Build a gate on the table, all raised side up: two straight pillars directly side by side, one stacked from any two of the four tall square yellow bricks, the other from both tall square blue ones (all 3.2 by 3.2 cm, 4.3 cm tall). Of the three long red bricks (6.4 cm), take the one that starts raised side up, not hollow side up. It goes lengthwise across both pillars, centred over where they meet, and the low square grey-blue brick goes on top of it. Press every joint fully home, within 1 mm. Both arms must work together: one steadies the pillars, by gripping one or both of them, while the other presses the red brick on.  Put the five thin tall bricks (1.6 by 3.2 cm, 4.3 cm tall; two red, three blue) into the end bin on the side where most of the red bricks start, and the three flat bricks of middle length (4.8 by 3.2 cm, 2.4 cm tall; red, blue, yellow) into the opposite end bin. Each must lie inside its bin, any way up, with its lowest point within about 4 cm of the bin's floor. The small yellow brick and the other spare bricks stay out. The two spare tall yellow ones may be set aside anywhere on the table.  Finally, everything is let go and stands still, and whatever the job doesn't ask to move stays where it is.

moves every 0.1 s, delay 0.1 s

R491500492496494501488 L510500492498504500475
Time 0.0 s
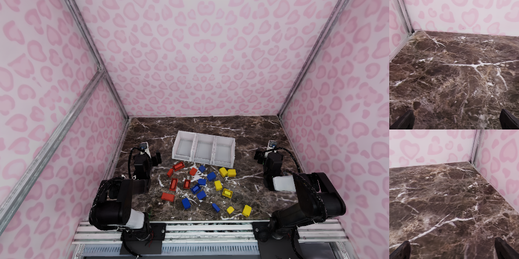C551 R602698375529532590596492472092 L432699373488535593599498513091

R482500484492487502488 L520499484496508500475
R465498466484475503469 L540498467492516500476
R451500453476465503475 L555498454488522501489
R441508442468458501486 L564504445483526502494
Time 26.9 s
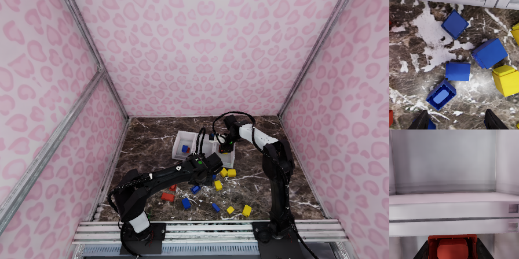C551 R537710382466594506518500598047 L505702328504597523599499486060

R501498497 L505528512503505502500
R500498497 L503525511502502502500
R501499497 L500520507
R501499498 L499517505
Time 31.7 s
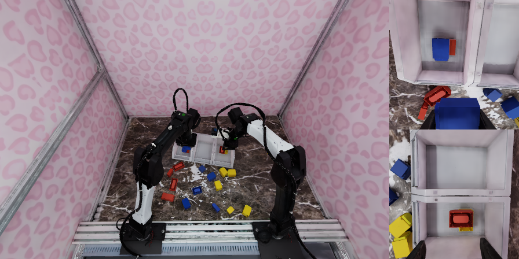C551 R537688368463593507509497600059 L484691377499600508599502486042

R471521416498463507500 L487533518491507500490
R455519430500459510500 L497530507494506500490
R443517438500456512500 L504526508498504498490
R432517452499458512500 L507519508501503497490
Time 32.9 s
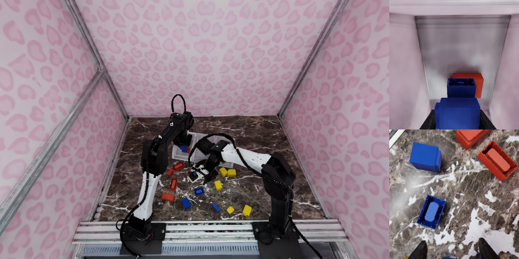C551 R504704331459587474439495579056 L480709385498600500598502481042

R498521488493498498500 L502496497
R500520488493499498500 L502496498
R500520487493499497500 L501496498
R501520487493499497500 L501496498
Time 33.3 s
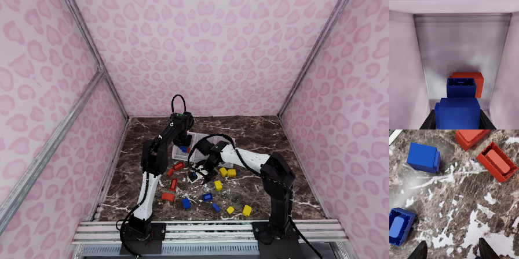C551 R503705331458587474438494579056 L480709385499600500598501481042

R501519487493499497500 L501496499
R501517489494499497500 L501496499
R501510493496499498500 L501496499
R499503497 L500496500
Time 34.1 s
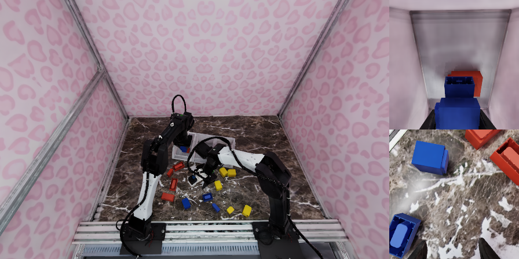C551 R503710328461586468437500578056 L481709384499600499598501481042

L500496501
R505495492504507493500 L500495501501500499515
R510491484508514486500 L500494501501500499515
R517485475514522477500 L500492501500500499514
R521475476520528473500 L499490501
R524475482522531471495 L499476500
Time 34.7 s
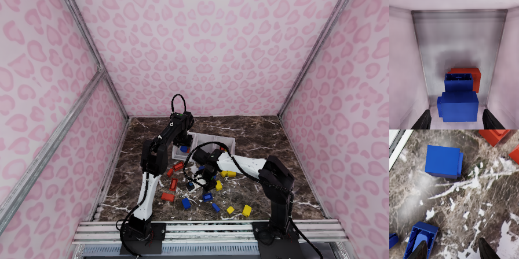C551 R504708317473594478447505585056 L481706384499600500598501481055

R530482486521533470495 L499466498
R528498498516526476500 L493456486501502500500
R521505508512518484500 L486456474501504500500
R513510514508511491500 L472470455503510499500
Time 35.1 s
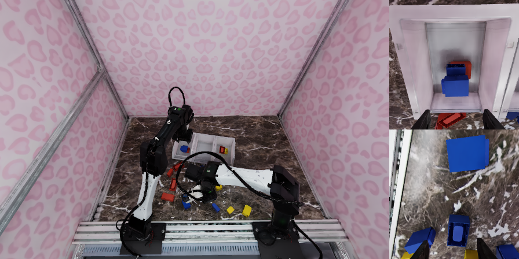C551 R510706310494600494467504594052 L480693382501600503598500480055

R510514514506507494500 L464478448509514496500
R508512511504504495500 L463497447514517494500
R507507510504503497500 L466510459519517493500
R504502511504502498500 L474527468520516494500
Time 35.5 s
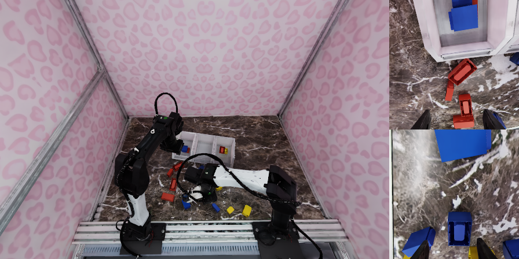C551 R511710310499600495471504596052 L466687357504600508594498466055

R504501511504502499500 L479536471519516495500
R504501510504501499500 L487543483516513496480
R504501510504501499500 L493544495514510497480
R503501508504501499500 L502539512510507498489
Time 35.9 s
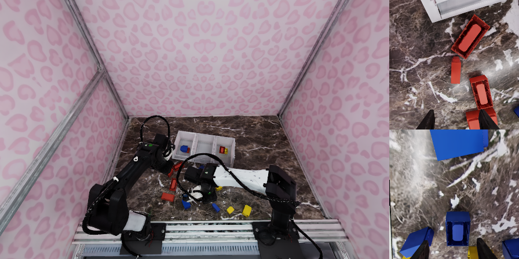C551 R511710312499600497472503596052 L459700341509598517589500454036

R502500505 L505533520507504498500
R501500503 L506521524506502498500
L505518520505501499500
L503515514
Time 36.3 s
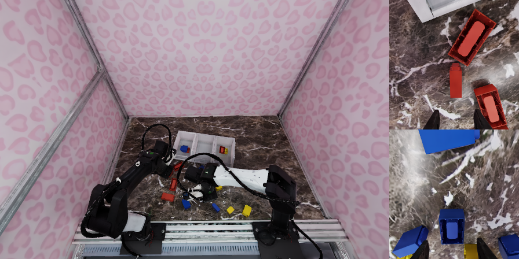C551 R512710313500600499472501596052 L460707344511597522587501451036

L502512510
L501511508
L500511507
L500511506
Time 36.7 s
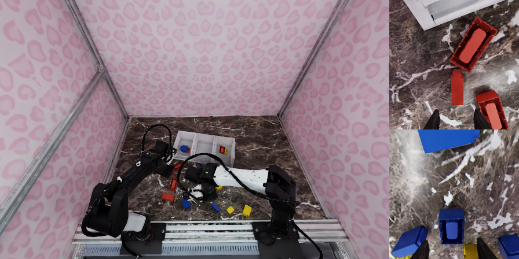C551 R512710313500600500472501596052 L460707345511596524587502451036

L500511506
L500510505
L500505503
L500501502
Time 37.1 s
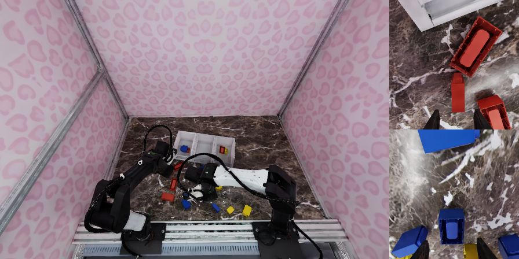C551 R512710313500600500472501596052 L461710346511597523587502451036

L499500502
hold
hold
hold
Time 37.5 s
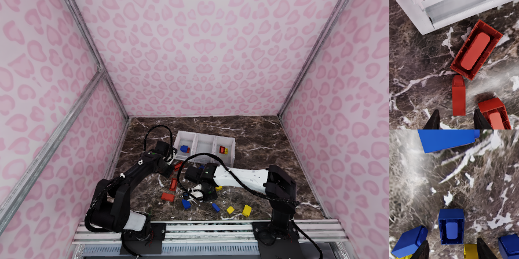C551 R512710313500600500472501596052 L461710346511596524587502451036

hold
R500507500 L500507501
R500515500 L502513502
R500523500 L503518503
R498526500 L503518504
R496520501 L504515507
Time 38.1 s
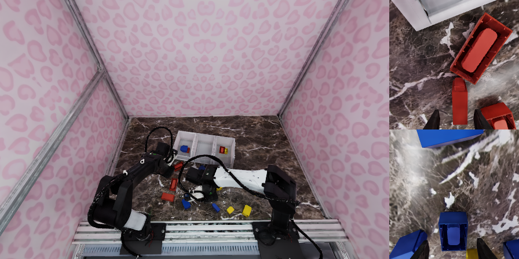C551 R513715313500600500473500596052 L460715346511597521587501451036

R495514501 L505514507
R495508501 L505509506
R497506500 L504504504
R499507500499500499460 L504499504
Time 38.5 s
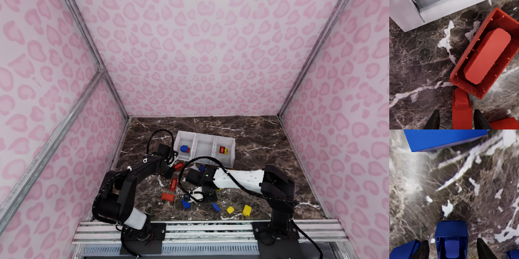C551 R512717313499600500473500596052 L461719347511597522587502451036

R500506499499500499460 L503499502
R500503499499500499466 L503499501
R500503499499500499470 L503499501
R500503499499500499470 L502499500
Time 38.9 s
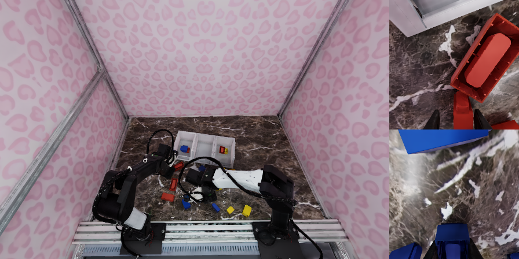C551 R512717313499600500473500596031 L461719348511597523587502451036

R500503499499500499470
R500503499 L501499500500499499464
R500503499 L501499500500499499464
R500503499 L501499500500500499486
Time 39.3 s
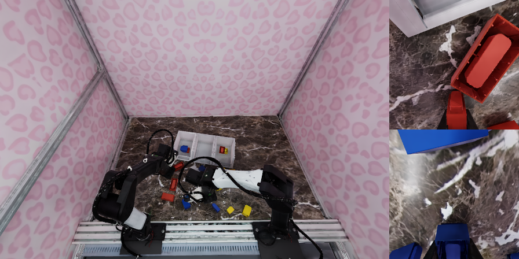C551 R512717313500600500473500596031 L461719348511597523587502452015

R500503500 L500500500500500500486
R500503499 L500500500500500500486
R500496499
R500489499
R500471500 L500493500
R501453500 L500486500
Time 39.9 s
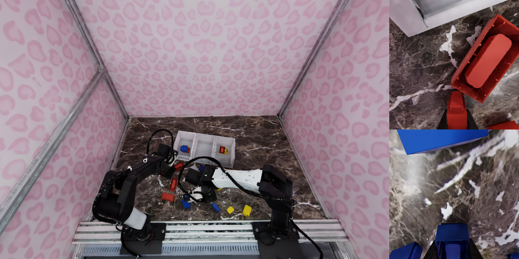C551 R512717313501600499473501596031 L461719348511597523588502452015

R504434509500502502490 L500468500
R511424516500504503490 L500450501
R524422532500508504490 L504433509501498500490
R533423544500511505490 L506428512499497500490
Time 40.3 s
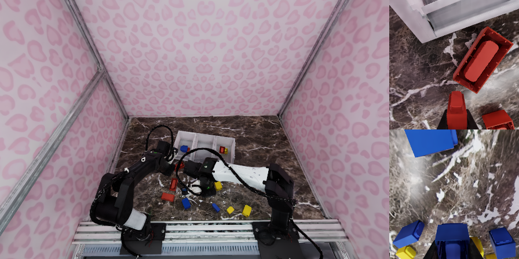C551 R511700320498600498479501598031 L462707351512596526588502452015

R541440554500513506490 L513435523495494501490
R544455559500513506490 L517444530492491502490
R544474561500513507490 L522468542488487504490
R539484564501512508490 L523485549487484505490
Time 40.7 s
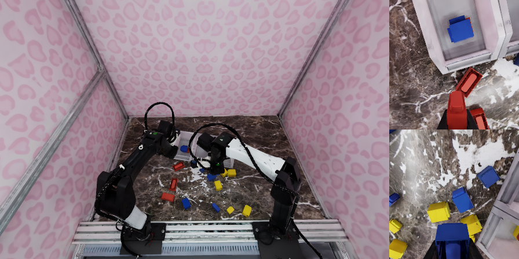C551 R524688342492600499500501600031 L470685366513595528590500457015

R533503563501511508490 L523505553488483505490
R528518562501510508490 L523516555489482504490
R518527551502507507490 L519530546491484504490
R509528543505504507490 L516537540492485504490
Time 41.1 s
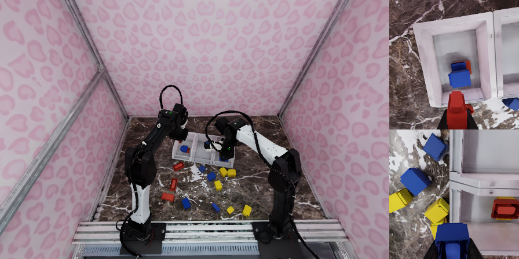C551 R538695362488599497518505598031 L481688389508597523596499472015

R500526530506500506490 L507539521493490504490
R495527520505497505490 L501536511495493504490
R495521514505497504490 L496532502497496503490
R496516512505497503490 L497530505499498502490
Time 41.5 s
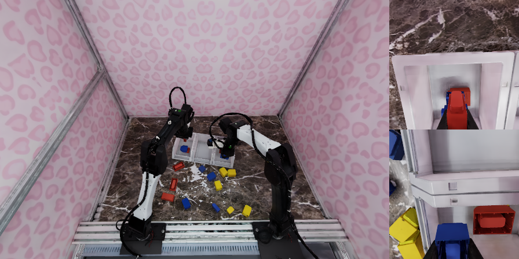C551 R538707369485599499520504598031 L483701395505598517598499479015

R497504509505497503490 L498534508
R497496508504498503490 L499534511
R498493505503498502490 L499531510
R499493502503498502490 L498527507
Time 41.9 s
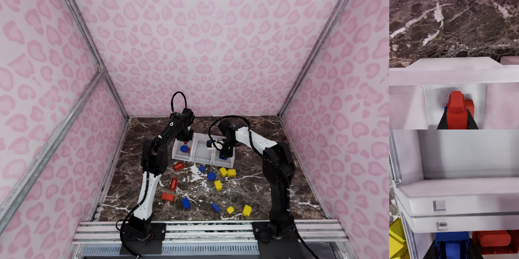C551 R538710370484599500520503598031 L484710396504599516598499480015

R499492502503498502490 L498517505
R499492502503498502490 L497510503
R500492501502498501490 L497507502
R500492501 L496507500
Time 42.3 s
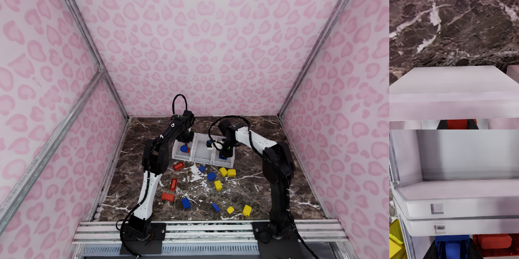C551 R538710371483599501518502598031 L485713398505598518598499480015

R500492500 L496507499
R500492500 L496507499499499503490
R500492500 L496507499
R500493500 L496505499
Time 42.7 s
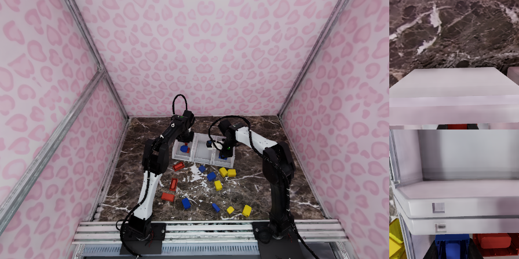C551 R537709371483598502517501598031 L484714398504598518598500480015

R500495500 L497503499
R500498500
hold
hold
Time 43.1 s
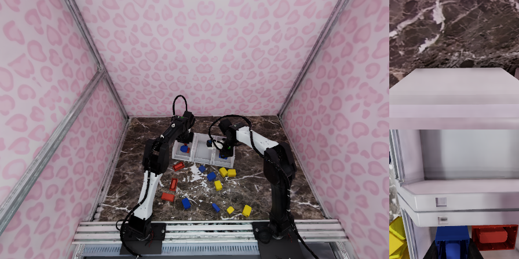C551 R538708371483598502517501598031 L483715398502599517598501480015

hold
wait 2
R499498501501500500514 L500498500500500500515
R499497501501500500514 L500497500500500500515
R500494501500500500513 L500493500500500499513
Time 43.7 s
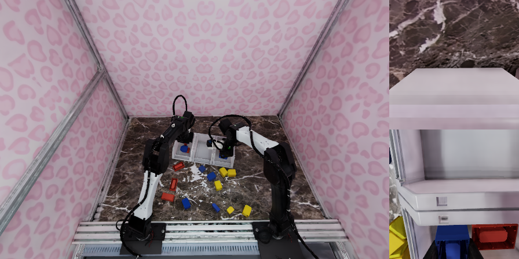C551 R538708371483598502517501598043 L483715398502599517598501481028

R500490501 L500489500
R499474499 L500472498
R500461495 L501455496
R507455488 L500438487501502499500
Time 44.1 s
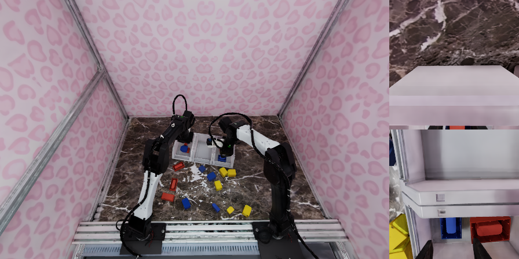C551 R537702372482598503517500598043 L484710398502598518598501481029

R515455482 L497432474499503500500
R522471481 L498446449499514501500
R525486486 L502450434503524499500
R519499493 L510463422508538497511
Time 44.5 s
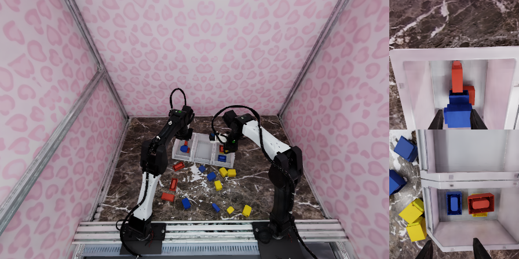C551 R542689369481598505518499598043 L481699385501599512596503474029

R511506494497500499500 L520472428513546493511
R504509493497499499500 L526483437515552490506
R501508493497499499500 L528490441514556489500
R500506495 L530492445514558488500
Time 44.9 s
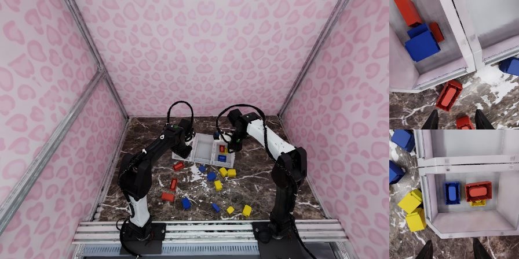C551 R545689369482598504519500598043 L483696358510598514575502434039

R500505495 L531491446513559487500
R500505495 L535490448511559485500
R499504496 L537490449510560484500
R499502498 L540492449507560484500
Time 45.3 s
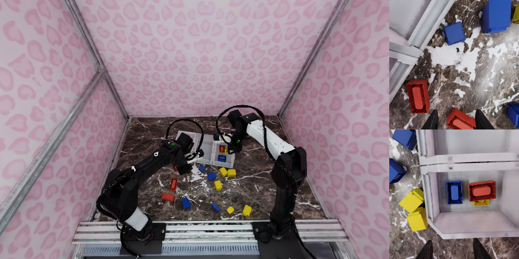C551 R545690368482598502519501598043 L490697340526596510529502404039

L541493448505560484500
L546493449503560484500
L548494448501560483500
L552497447498559484500
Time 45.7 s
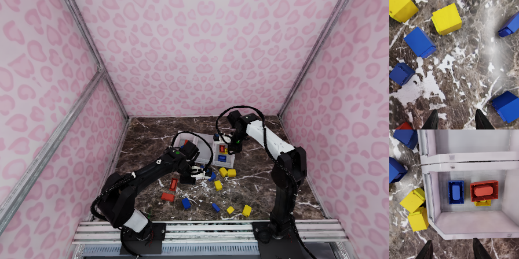C551 R545690367482598502519501598043 L501698325537593493473504404039

L554499447496557486500
L547507454494545488500
L538515459493534491500
L523519469493520494500
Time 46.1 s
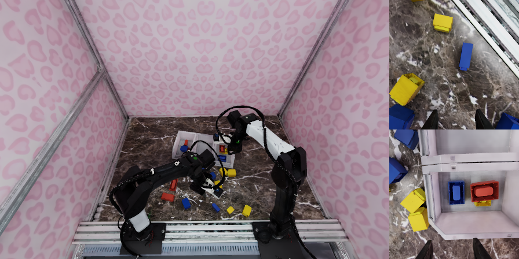C551 R545690367482598502519501598043 L515704311533590471431502427039

L518517479494511495500
L514508486496506494500
L511504489496504495500
L508500490496503495500
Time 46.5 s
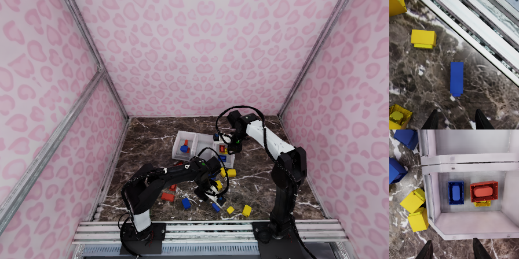C551 R545690367482598502519501598044 L518710308531589468426501433039

L507497491496502495500
L505496491495502496500
L505495491495502496500
L504495491495502496500
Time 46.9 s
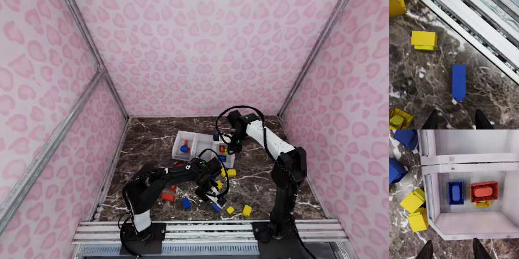C551 R545690367482598502519501598044 L519711308531589468426502433039

L504495491495502497500
L504496492496502497500
L502497494497502498500
L501498496
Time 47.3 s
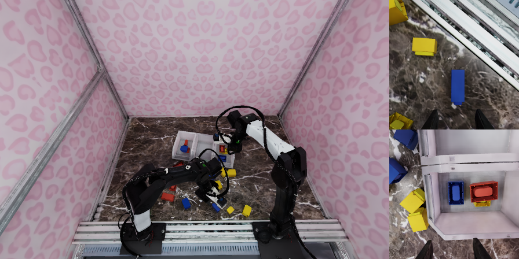C551 R545690367482598502519501598044 L520710306533587464425502434039

L500499498
hold
hold
hold
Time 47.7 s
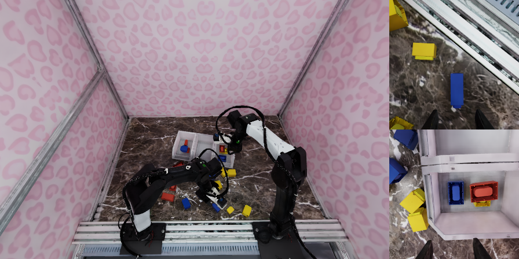C551 R545690367482598502519501598044 L520710305534587463425502434039

L501505498
L504511496
L506517494
L507521493
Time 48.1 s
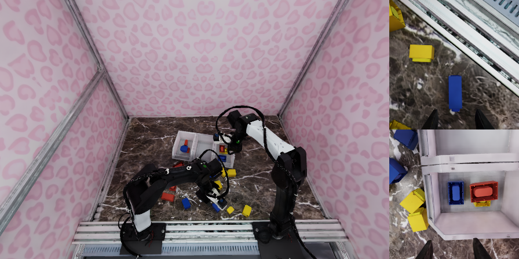C551 R545690367482598502519501598044 L520712304533587462423501436039

L508521494
L510519496
L509513500502497499500
L507508503502497499500
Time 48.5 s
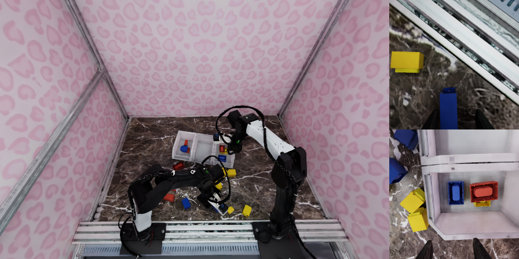C551 R545690367482598502519501598044 L522718300532587461423500437039

L505503505502497499500
L503502505501497499500
L501503504501498500461
L501503503501498500461
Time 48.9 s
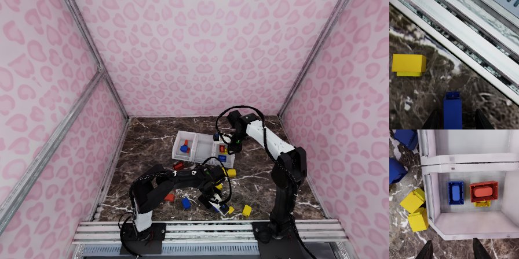C551 R545690367482598502519501598044 L523718301533586462423501436018

L500503503501498500483
L500502503501498500486
L499502503501499500486
L499502502501500500486
